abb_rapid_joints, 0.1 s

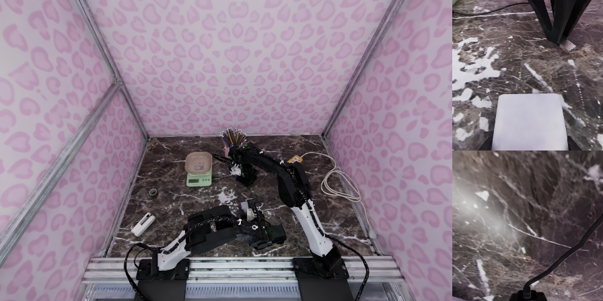R joints 36 139 120 -80 4 -11, 356 -55 40, -10 -13 -99, 74 -67 1, 13. L joints -77 128 73 -28 -62 -81, 232 -44 23, 87 15 -47, 16 -99 0, 50. Camera -119 50 885, 64 1 -77, -1 -100 -1
T_ROB_R: MoveAbsJ [35.9,139.1,120.0,-79.7,3.8,-11.3], vmax, fine, tool0;
T_ROB_R: g_MoveTo 13.3;
T_ROB_L: MoveAbsJ [-77.3,127.8,73.2,-27.5,-62.3,-80.9], vmax, fine, tool0;
T_ROB_L: g_MoveTo 49.6;

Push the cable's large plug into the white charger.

T_ROB_R: MoveAbsJ [36.4,141.2,123.2,-82.6,-0.5,4.2], vmax, fine, tool0;
T_ROB_R: g_MoveTo 0.0;
T_ROB_L: g_MoveTo 37.7;
